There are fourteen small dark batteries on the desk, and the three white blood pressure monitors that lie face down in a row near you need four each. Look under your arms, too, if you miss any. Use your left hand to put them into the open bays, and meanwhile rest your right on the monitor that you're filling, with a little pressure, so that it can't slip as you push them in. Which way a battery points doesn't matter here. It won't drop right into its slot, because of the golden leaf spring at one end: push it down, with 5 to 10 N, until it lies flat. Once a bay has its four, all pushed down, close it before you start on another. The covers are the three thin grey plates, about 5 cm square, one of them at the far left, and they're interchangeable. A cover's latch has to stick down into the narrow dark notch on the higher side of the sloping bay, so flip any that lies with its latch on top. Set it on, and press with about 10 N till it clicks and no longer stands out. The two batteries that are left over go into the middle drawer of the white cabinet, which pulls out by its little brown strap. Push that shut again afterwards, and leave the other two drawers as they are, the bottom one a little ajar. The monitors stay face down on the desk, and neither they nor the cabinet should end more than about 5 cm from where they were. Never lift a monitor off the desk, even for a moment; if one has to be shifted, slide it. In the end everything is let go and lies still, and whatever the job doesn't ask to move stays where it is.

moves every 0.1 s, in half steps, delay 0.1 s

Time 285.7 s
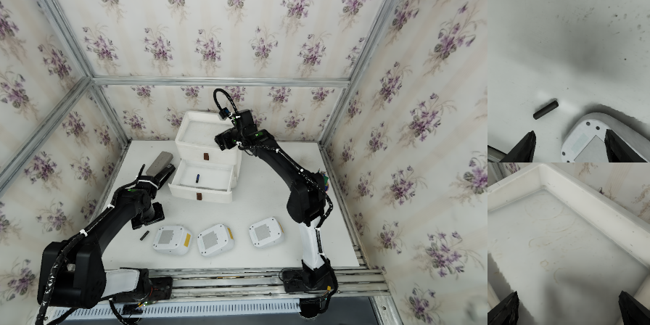C550 R483655414452556568578493562089 L410704335480597513586511549060

R593818380388514442500 L451544473521406491500
R593818380388514442500 L467534486519428495500
R593818380388514442500 L478526494515446497500
R593818380388514442500 L487512507514466499500
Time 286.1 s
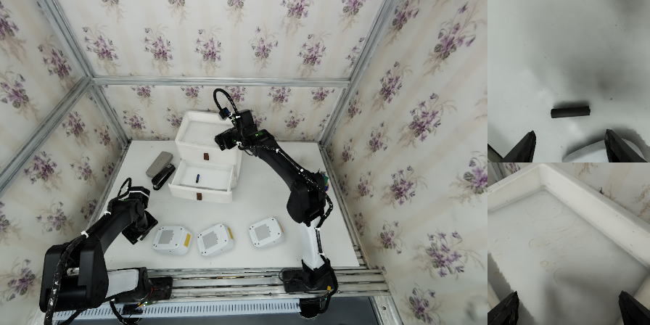C550 R483655414452556568578493562089 L404712328480598506558507581060

R593818380388514442500 L490504510512480500500
R593818380388514442500 L490500510511488501500
R593818380388514442500 L491498509508492502500
R593818380388514442500 L490498506507494504500
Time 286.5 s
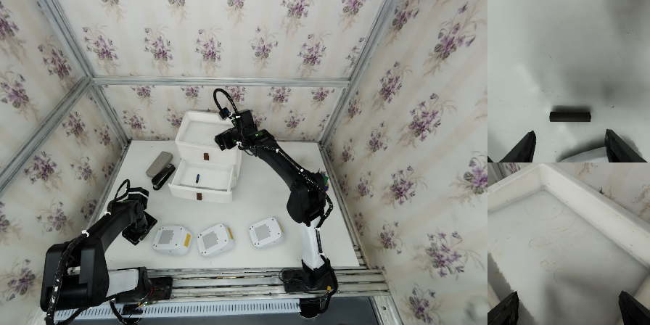C550 R483655414452556568578493562089 L403714329481598507550504586060

R593818380388514442500 L491498504507494504500
R593818380388514442500 L491498504504496505500
R593818380388514442500 L492496502504498505500
R593818380388514442500 L493494505504498505500
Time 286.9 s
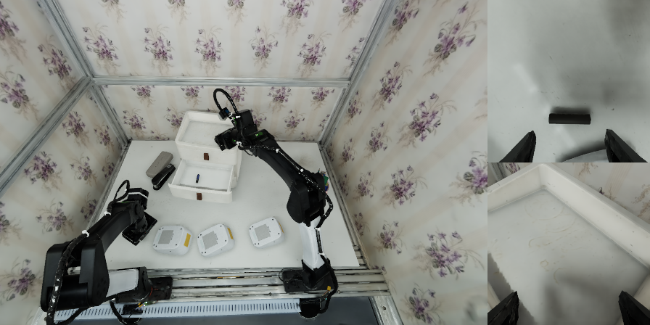C550 R483655414452556568578493562089 L403714329481598508549503587060

R593818380388514442500 L494496503
R593818380388514442500 L496496500
R593818380388514442500
R593818380388514442500
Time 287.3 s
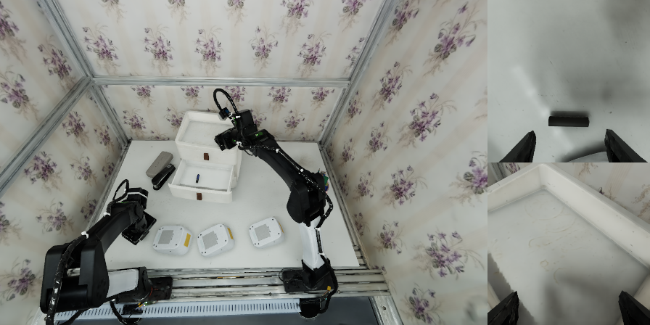C550 R483655414452556568578493562089 L402713330479597509548502588060

R593818380388514442500
R593818380388514442500
R593818380388514442500
R593818380388514442500 L502514501500504500500
R593818380388514442500 L504524505503508499500
R593818380388514442500 L504530505503508499500
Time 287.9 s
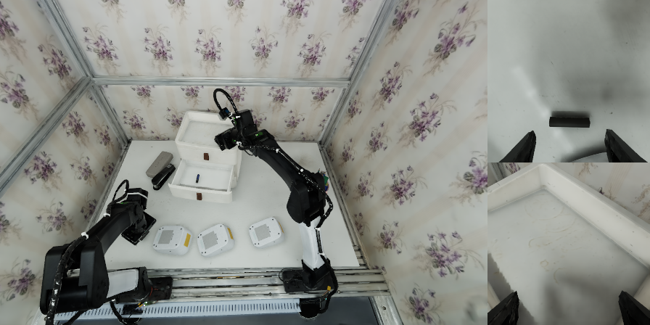C550 R483655414452556568578493562089 L402714329478597510548502588060

R593818380388514442500 L503530506503508499500
R593818380388514442500 L503526506500506500500
R593818380388514442500 L504526505498506499500
R593818380388514442500 L504518505
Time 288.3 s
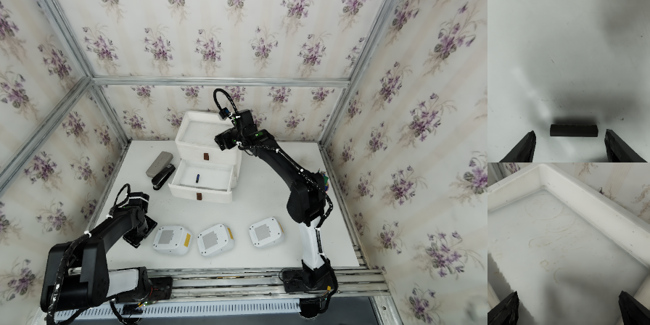C550 R483655414452556568578493562089 L402718328478597510549502587060

R593818380388514442500 L503512506
R593818380388514442500 L503506506
R593818380388514442500 L504506505
R593818380388514442500 L505506503
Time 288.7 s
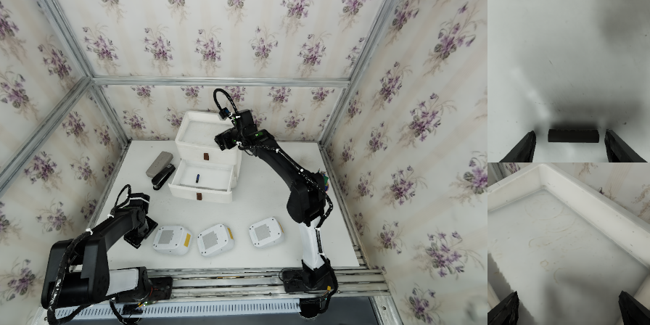C550 R483655414452556568578493562089 L402720328478597510549502587060

R593818380388514442500 L503506502
R593818380388514442500 L503504502
R593818380388514442500 L503502502
R593818380388514442500
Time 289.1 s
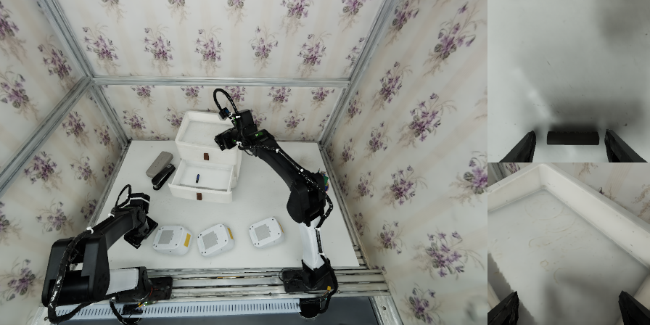C550 R483655414452556568578493562089 L402720329478597510550502587060

R593818380388514442500
R593818380388514442500 L502500501501500498476
R593818380388514442500 L502500501501500498476
R593818380388514442500 L503500499498500499487
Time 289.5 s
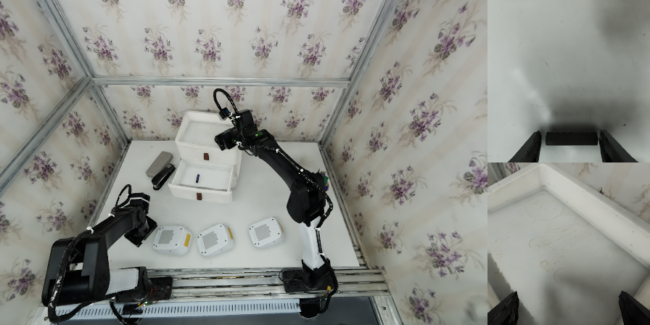C550 R483655414452556568578493562089 L402720329479597510550502586047

R593818380388514442500 L501500498498500499493
R593818380388514442500 L501500498498500499493
R593818380388514442500 L501500498498500499493
R593818380388514442500 L500490488495500502490
R593818380388514442500 L497480477490498501490
R593818380388514442500 L497450473487500502490
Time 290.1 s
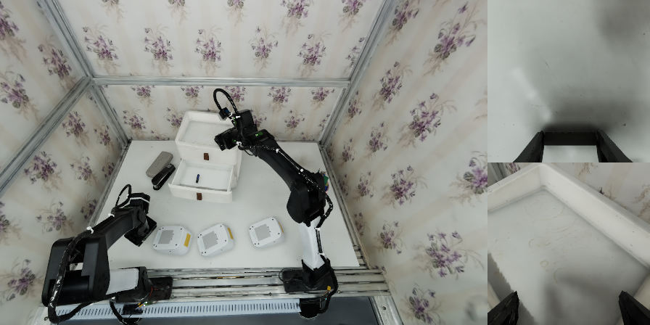C550 R483655414452556568578493562089 L402720328479597509550503586044

R593818380388514442500 L499422474487504502490
R593818380388514442500 L500376488494510503490
R593818380388514442500 L499348493495514504490
R593818380388514442500 L512342516500536509490
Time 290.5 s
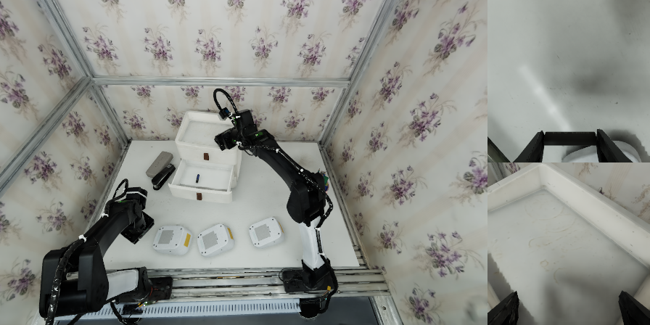C550 R483655414452556568578493562089 L402711327479598506552506585044

R593818380388514442500 L526350535499556513490
R593818380388514442500 L546394553499578518490
R593818380388514442500 L551430568499592522490
R593818380388514442500 L553460569495600525490
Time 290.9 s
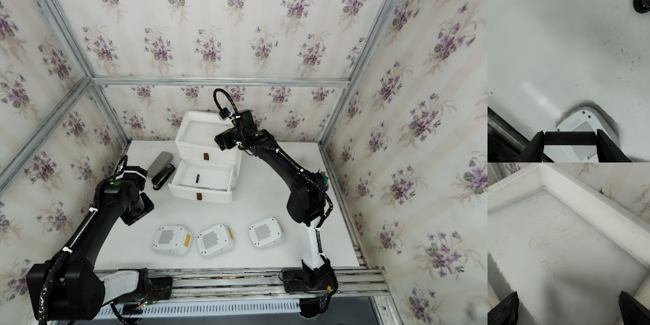C550 R483655414452556568578493562089 L407687336479596517571503571044

R593818380388514442500 L551466572497604526490
R593818380388514442500 L550460578502608524490
R593818380388514442500 L550456583505610524490
R593818380388514442500 L551456581506612522490
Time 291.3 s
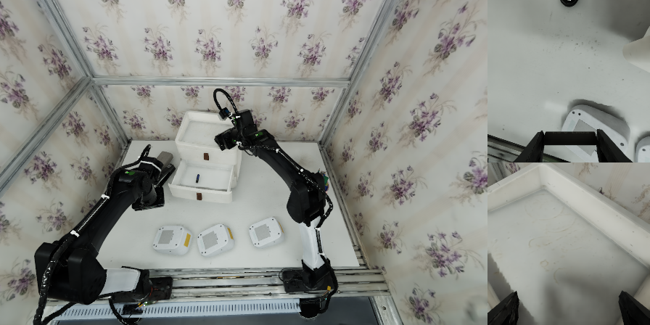C550 R483655414452556568578493562089 L418683346481595523597515519044

R593818380388514442500 L555458581505614519490
R593818380388514442500 L559460579505616519490
R593818380388514442500 L562460581504618518490
R593818380388514442500 L565460580505618516490
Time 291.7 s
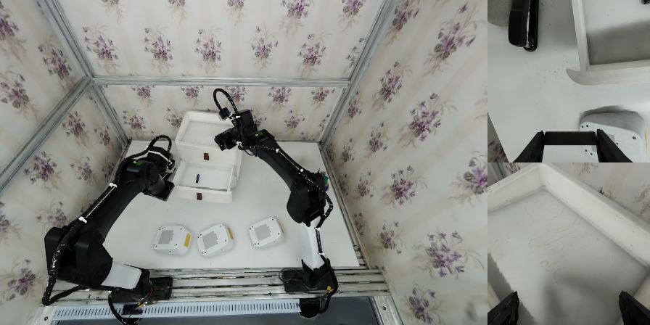C550 R483655414452556568578493562089 L425679356487595530591523465044

R593818380388514442500 L566458578505618516490
R593818380388514442500 L570458580505618516490
R593818380388514442500 L574456581505620516490
R593818380388514442500 L573478587507612516490
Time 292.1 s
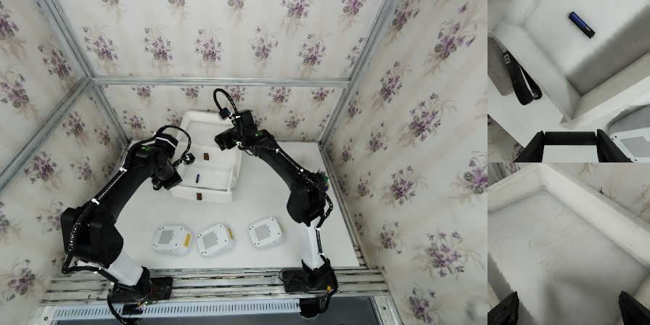C550 R483655414452556568578493562089 L434675369498594533556529422044

R593818380388514442500 L568500587507602516490
R593818380388514442500 L552536571508580511490
R593818380388514442500 L540556564509560508490
R593818380388514442500 L526568547510540503490
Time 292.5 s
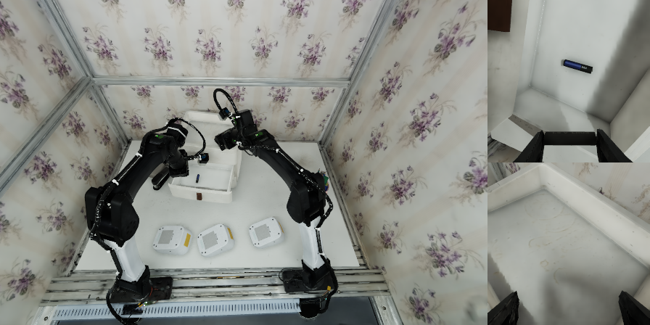C550 R483655414452556568578493562089 L443679382506595532513531406044

R593818380388514442500 L520576541511528501490
R593818380388514442500 L518572526505520498490
R593818380388514442500 L517558519505514496490
R593818380388514442500 L516528516506508494490
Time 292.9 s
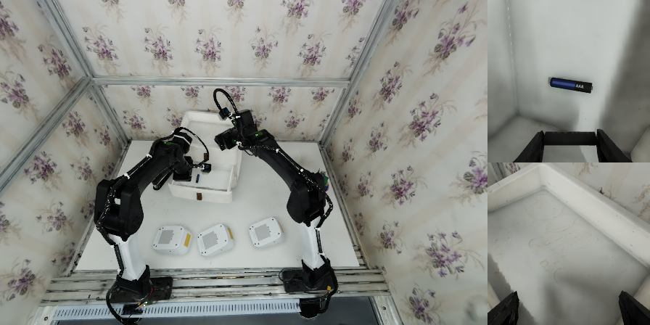C550 R483655414452556568578493562089 L444692384507595529499529404044

R593818380388514442500 L514506517508506493490
R593818380388514442500 L514496517508504493490
R593818380388514442500 L512496511506502494490
R593818380388514442500 L511498509505502496490
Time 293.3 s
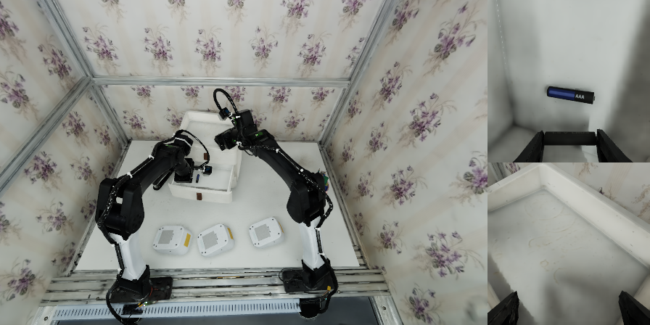C550 R483655414452556568578493562089 L445694385508595530497531405044

R593818380388514442500 L510498506503502495490
R593818380388514442500 L509506509503500495490
R593818380388514442500 L509514509505500496490
R593818380388514442500 L505520507501500498490
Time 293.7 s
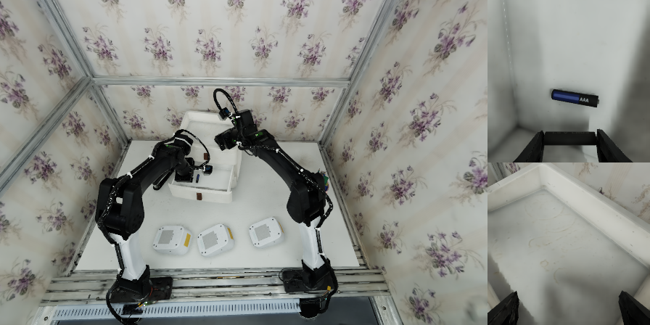C550 R483655414452556568578493562089 L445694386509594532497532405044

R593818380388514442500 L502522505
R593818380388514442500 L502514505
R593818380388514442500 L501508503
R593818380388514442500
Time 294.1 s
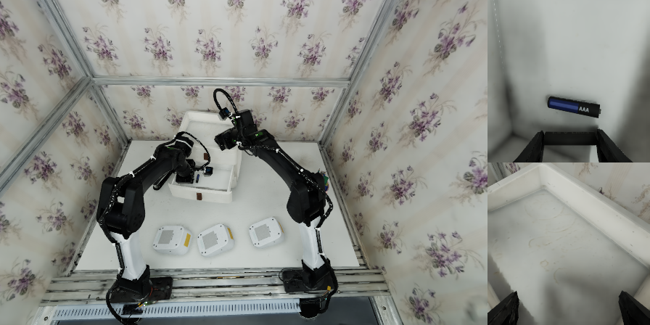C550 R483655414452556568578493562089 L446697387510594532497532405044

R593818380388514442500
R593818380388514442500
R593818380388514442500
R593818380388514442500
R593818380388514442500
R585820369384510442500 L500500500500500500514
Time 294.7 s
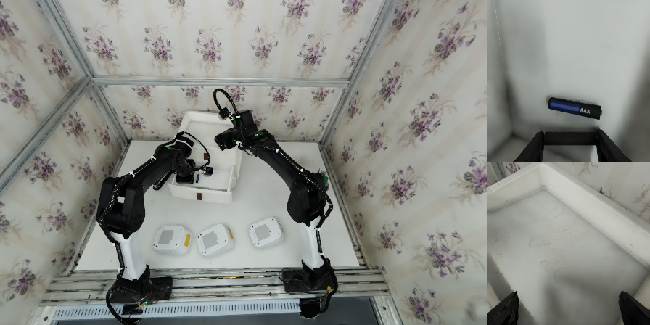C550 R483655414452556568578493562089 L446698387510594532497533405044

R578820356381506442500 L500500500500500500507
R578820356381506442500 L496474482495500502500
R581820360382508441500 L491450458486500504500
R581820360382508441500 L490406456489500503500
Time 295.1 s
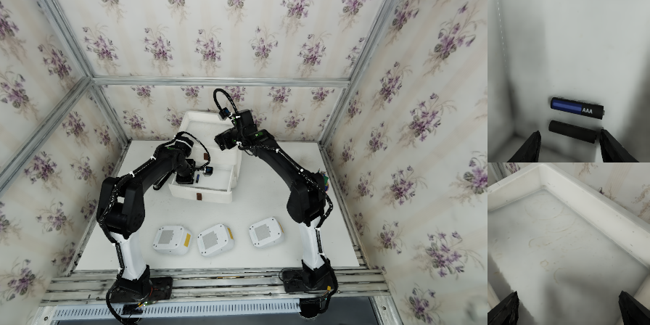C550 R483655414452556568578493562089 L446697386510594531497532405051

R581820360382508441500 L494364462
R581820360382508441500 L499354477505500498500
R581820360382508441500 L501364482509500496500
R581820360382508441500 L503390465516494488500
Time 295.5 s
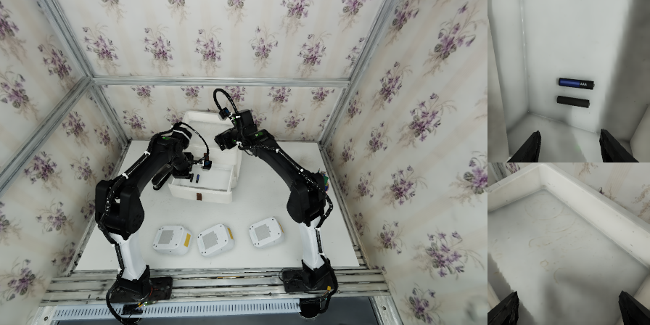C550 R483655414452556568578493562089 L445683384510595529496530405051

R581820360382508441500 L506410453520488481500
R581820360382508441500 L514428434531466460495
R581820360382508441500 L525436434544446442495
R581820360382508441500 L531458444549430429500
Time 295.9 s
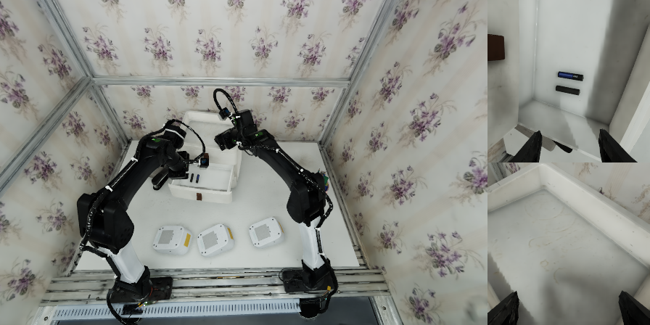C550 R483655414452556568578493562089 L446675375515592537507536407048

R581820360382508441500 L535462467553422422500
R581820360382508441500 L532466484555414418500
R581820360382508441500 L525468489554410416500
R581820360382508441500 L519462487558404413500
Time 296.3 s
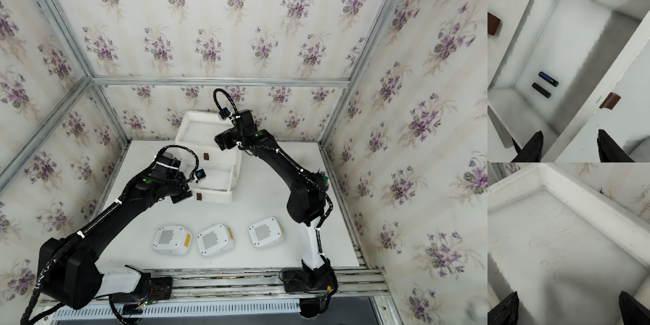C550 R483655414452556568578493562089 L450679360525578557548542423047

R581820360382508441500 L511456485560400410500
R581820360382508441500 L512454486557404406500
R581820360382508441500 L511456488555406402500
R581820360382508441500 L511474504546418409500
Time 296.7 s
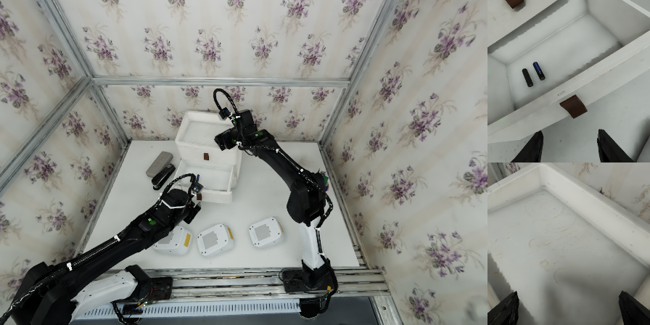C550 R483655414452556568578493562089 L456685351522558578583531454047

R581820360382508441500 L511494518539432419500
R581820360382508441500 L499506531526448441500
R581820360382508441500 L492510535517464461500
R581820360382508441500 L494480531517476473500
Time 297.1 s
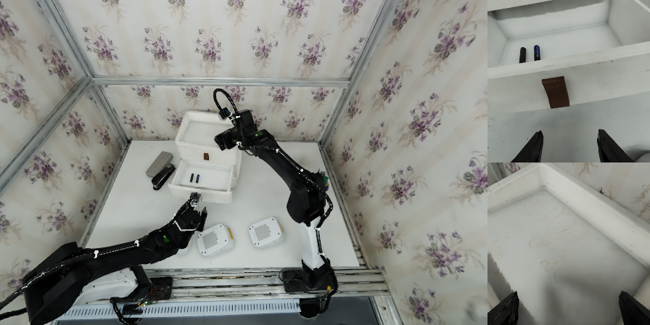C550 R483655414452556568578493562089 L460695349514547587597511479047

R581820360382508441500 L495466525516482479500
R581820360382508441500 L492460518516486484500
R581820360382508441500 L490466517514488487500
R581820360382508441500 L489468515512488491500
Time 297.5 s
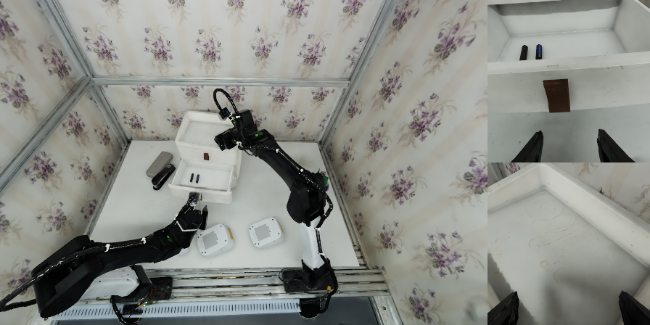C550 R483655414452556568578493562089 L460695351513544589598505483047

R581820360382508441500 L488472514512488491500
R581820360382508441500 L490476510508490493500
R581820360382508441500 L493480508507494495500
R581820360382508441500 L496488503
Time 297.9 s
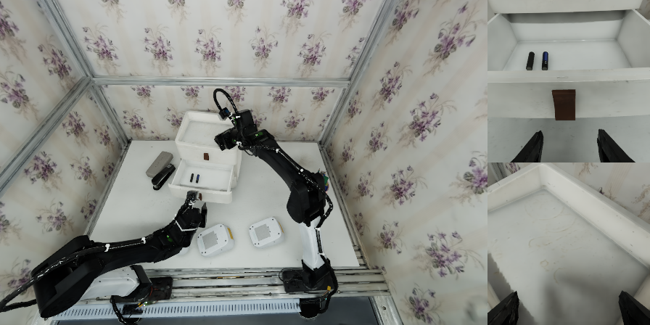C550 R483655414452556568578493562089 L459693352511540591599503487047

R581820360382508441500 L499490502
R581820360382508441500 L502496501
R581820360382508441500
R581820360382508441500
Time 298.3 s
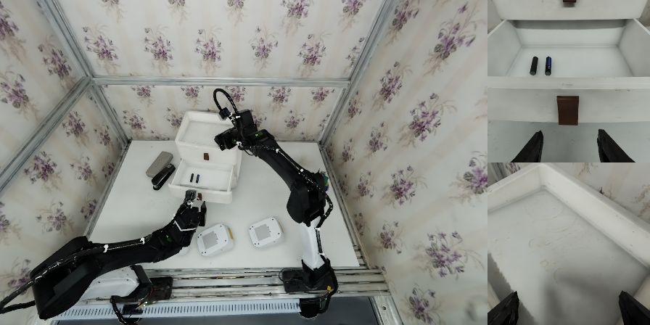C550 R483655414452556568578493562089 L459691353510538592599502488047

R581820360382508441500
R581820360382508441500 L506496515500502500500
R581820360382508441500 L510490531502504497500
R581820360382508441500 L515484547506504494500
R581820360382508441500 L523476557511506492500
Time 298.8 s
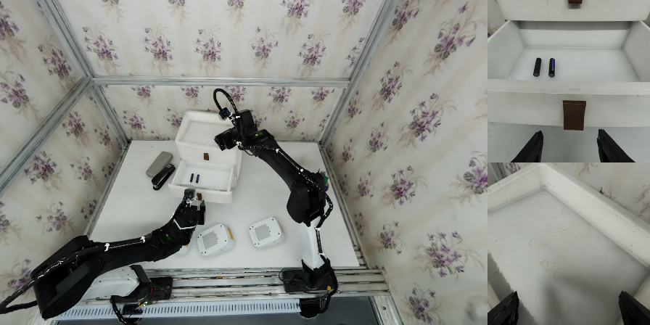C550 R483655414452556568578493562089 L457691355509538592600501490047

R581820360382508441500 L529474562516508493500
R581820360382508441500 L531474563517508494500
R581820360382508441500 L530476569518508496500
R581820360382508441500 L530478574517508498500
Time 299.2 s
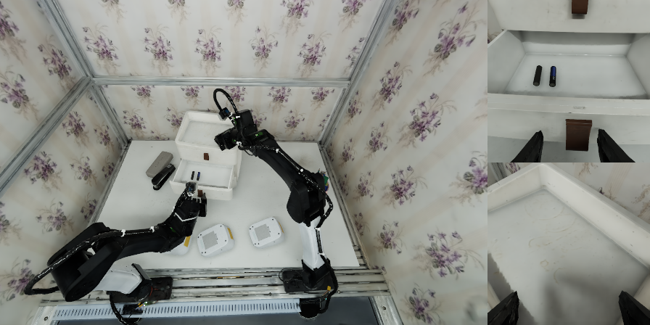C550 R483655414452556568578493562089 L458691364508534594600500491047

R581820360382508441500 L529478578515508497500
R581820360382508441500 L529480578515508497500
R581820360382508441500 L528482580515508497500
R581820360382508441500 L528484580515508497500
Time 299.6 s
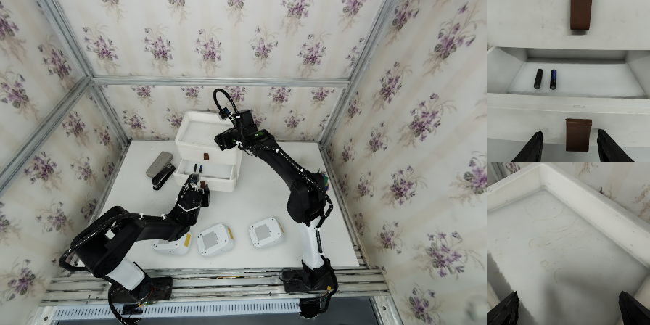C550 R483655414452556568578493562089 L460691375508530595600500491047

R581820360382508441500 L527486579514508499500
R581820360382508441500 L526488576514508499500
R581820360382508441500 L524490564512508500500
R581820360382508441500 L522490551512508500500
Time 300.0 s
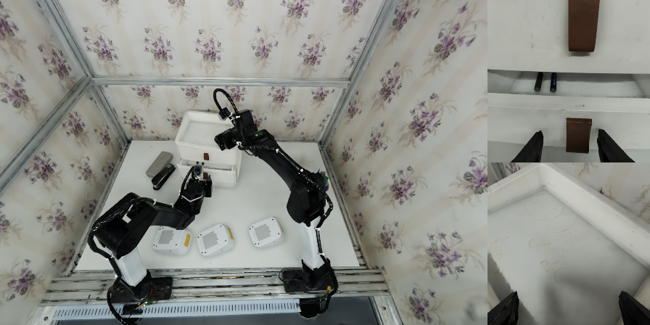C550 R483655414452556568578493562089 L461691387509525596600500491047

R581820360382508441500 L520492539509506500500
R581820360382508441500 L517492535509506500500
R581820360382508441500 L516494532507506499500
R581820360382508441500 L516494532507506499500
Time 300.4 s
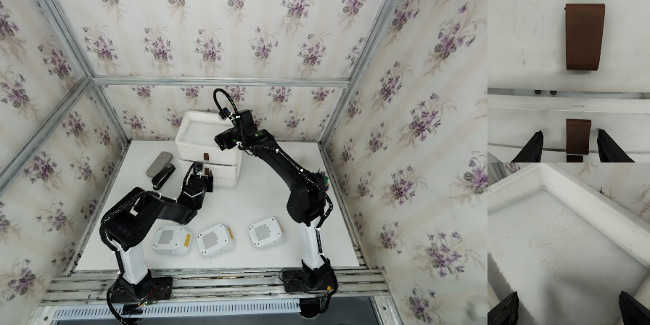C550 R483655414452556568578493562089 L462691392509522597600501491047

R581820360382508441500 L515496531506506501500
R581820360382508441500 L515498531506506501500
R581820360382508441500 L514500524504506500500
R581820360382508441500 L513500519
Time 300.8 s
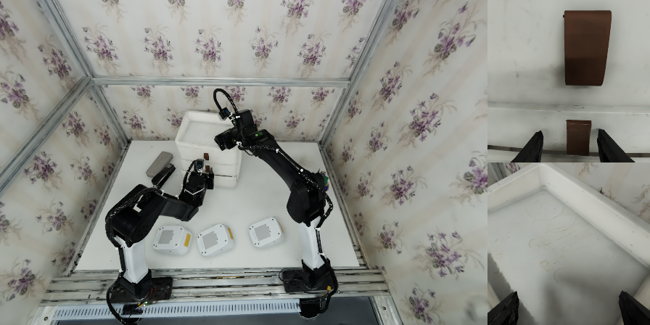C550 R483655414452556568578493562089 L463690395509520598600501491047

R581820360382508441500 L512500511
R581820360382508441500 L512500511
R581820360382508441500 L512500511
R581820360382508441500 L512500511
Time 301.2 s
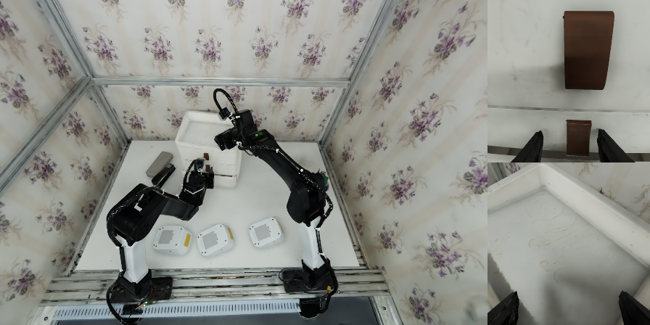C550 R483655414452556568578493562089 L463690397509519598600500490047

R581820360382508441500 L509500508
R581820360381508442500 L509500505
R581820360381508442500 L509500505
R581820360381508442500 L504498481502502501500
R581820360381508442500 L498498458502500501500
R571786377393508449500 L491492417
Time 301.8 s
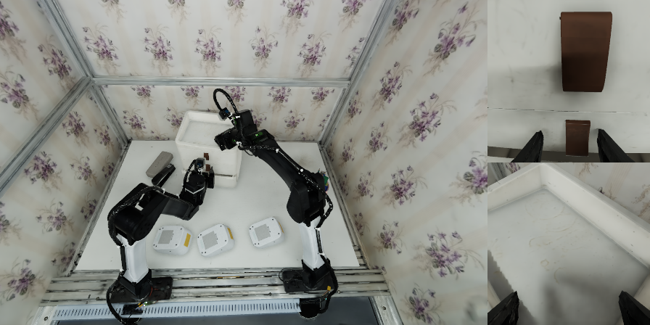C550 R483655414452556568578492562089 L463691397509519598600501490047

R560752394406508459500 L486482387498498503500
R549702413424506469500 L492454388
R535652433440506480500 L491442406504498497500
R526606450454504488500 L488460431501498498500
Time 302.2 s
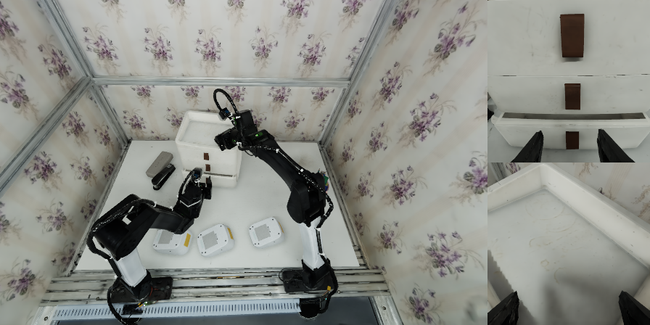C550 R483655413451555568578492562089 L462687381511518598599502488047

R515564469468504496500 L488484448496498500500
R510530478477504501500 L491506467492498502500
R505498487485502506500 L494518478491498504500
R512464479485502503500 L495522484491500504500
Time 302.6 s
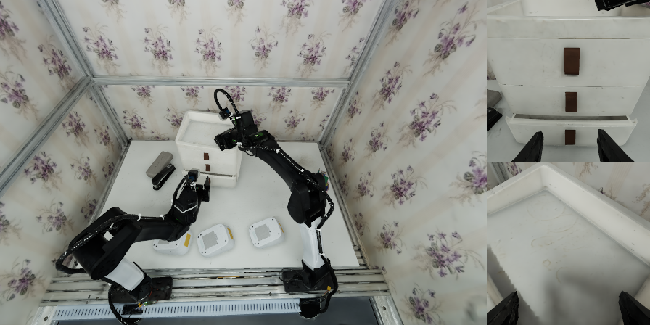C550 R483655413451556567579495562089 L461680375511515598599500489047

R514428476488500500500 L495520484492500502500
R537424445494498503500 L495518484493500501500
R562448413496498503500 L496516486495500502500
R594498374488498498500 L497512489
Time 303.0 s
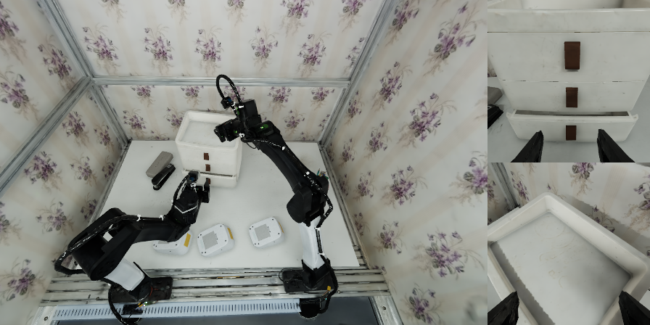C550 R485642410450554568579497561089 L461681374511517598599501489047

R604490359495498502500 L499504493
R599478365 L497502496
R587476377504496505500 L498498499
R561486412503496504500
